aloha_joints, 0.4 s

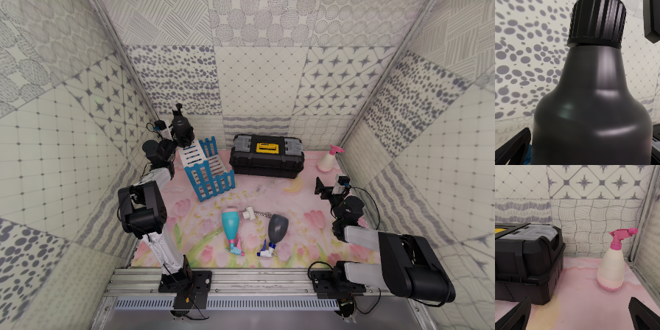R joints -5 80 16 63 -6 0, 376 -325 179, 100 0 -2, 0 -100 0, 94. L joints 16 114 80 54 39 -14, 565 362 339, 87 -40 27, -43 -90 3, 92. Camera -46 61 801, 64 0 -77, 0 -100 0
[0.277, 1.996, 1.395, 0.948, 0.689, -0.241, 0.98, -0.085, 1.396, 0.280, 1.106, -0.104, -0.003, 1.00]

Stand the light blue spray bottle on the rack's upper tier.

[0.359, 1.811, 1.268, 0.951, 0.775, -0.276, 1.00, -0.085, 1.396, 0.280, 1.106, -0.104, -0.003, 1.00]
